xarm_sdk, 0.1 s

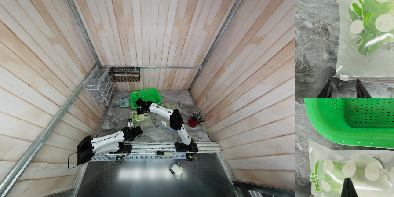R 322 140 98, 23 37 -90, 28 -91 -31, 0. L 165 219 65, 62 17 -77, 13 -98 -11, 36. Camera -128 64 886, 63 -2 -77, -2 -100 0
right.set_servo_cartesian([322.2, 140.4, 98.2, -161.2, -18.5, 11.2])
right.set_gripper_position(0)
left.set_servo_cartesian([165.4, 219.0, 65.1, -171.9, -39.1, 2.6])
left.set_gripper_position(326)

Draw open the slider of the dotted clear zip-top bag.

right.set_servo_cartesian([318.1, 137.8, 90.1, -162.5, -17.2, 12.0])
left.set_servo_cartesian([165.5, 220.6, 51.8, -172.1, -39.2, 2.6])
left.set_gripper_position(322)
